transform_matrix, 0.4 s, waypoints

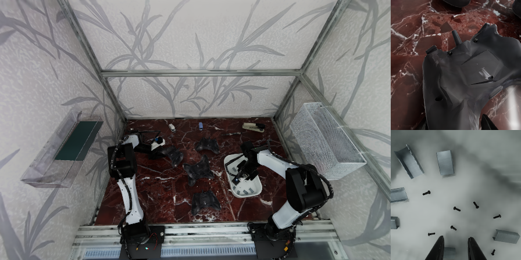R 268 -217 34, -4 9 -99, 77 63 3, 24. L 436 253 26, 10 -80 -59, -98 -19 9, 51. Camera -82 64 912, 62 -2 -79, -2 -100 0
right matrix: -0.632 0.774 -0.043 0.268 0.769 0.633 0.092 -0.217 0.099 0.025 -0.995 0.034; gripper: 0.024
left matrix: 0.181 -0.978 0.103 0.436 -0.571 -0.189 -0.799 0.253 0.801 0.086 -0.593 0.026; gripper: 0.051

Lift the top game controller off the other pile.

right matrix: -0.630 0.775 -0.048 0.266 0.767 0.631 0.115 -0.212 0.120 0.036 -0.992 0.025
left matrix: 0.184 -0.978 0.100 0.435 -0.580 -0.190 -0.792 0.254 0.794 0.088 -0.602 0.025; gripper: 0.012
